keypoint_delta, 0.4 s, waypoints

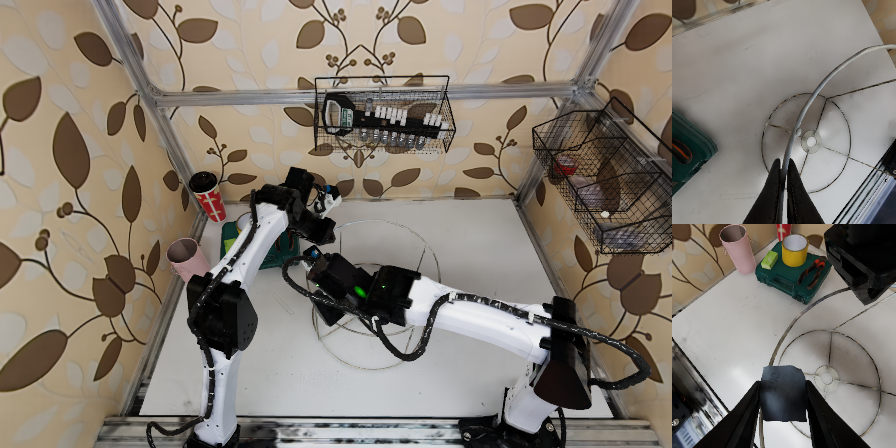R -54 655 366, -45 75 49, 75 2 66, 44. L -44 684 549, 47 85 23, 76 -27 -59, 5. Camera 879, -3 75 66, 100 4 0

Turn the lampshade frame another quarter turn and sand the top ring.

R487498506528499528463498470 L498499501496502505504498499
